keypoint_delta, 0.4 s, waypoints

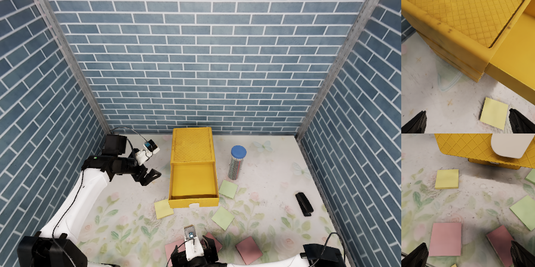R -34 745 177, -25 63 74, 95 2 31, 93. L -197 659 435, 52 73 44, 62 3 -78, 93. Camera 888, 0 73 68, 100 0 0

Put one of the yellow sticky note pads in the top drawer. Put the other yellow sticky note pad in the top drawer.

R505504488492531449488528483 L487548484499504472525501491
